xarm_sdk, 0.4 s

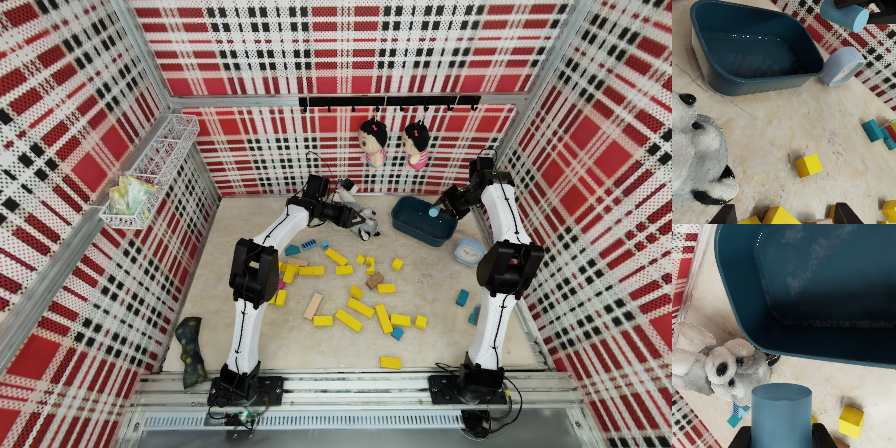R 512 -294 187, 37 44 -82, -63 -53 -57, 28. L 476 -21 184, 15 -87 -47, -77 -40 50, 49. Camera -119 52 888, 63 0 -78, 0 -100 -1
right.set_servo_cartesian([512.1, -294.5, 186.7, -145.3, 4.6, -46.9])
right.set_gripper_position(266)
left.set_servo_cartesian([476.4, -21.2, 184.3, 133.3, -46.7, -24.8])
left.set_gripper_position(462)

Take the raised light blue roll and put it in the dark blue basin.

right.set_servo_cartesian([582.2, -363.8, 133.4, -176.3, -32.1, -38.3])
right.set_gripper_position(159)
left.set_servo_cartesian([482.3, 144.2, 116.8, 179.4, -19.1, -60.9])
left.set_gripper_position(460)
